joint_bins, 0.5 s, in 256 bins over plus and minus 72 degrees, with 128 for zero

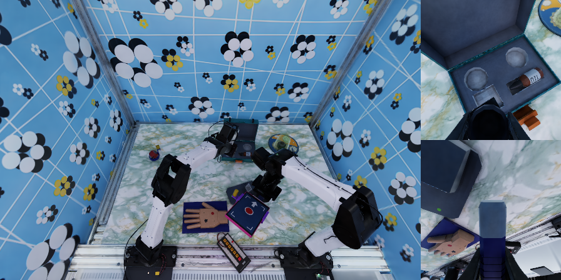R joints 34 89 71 -76 -13 73, 191 -135 124, -19 15 -97, -66 -75 1, 25. L joints -36 126 102 -24 -3 -3, 478 -31 102, 56 -34 -75, -53 -85 -1, 42. Camera -119 67 883, 64 0 -77, 1 -100 0

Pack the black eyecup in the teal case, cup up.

128 128 128 128 128 128 0 129 137 137 128 130 129 97
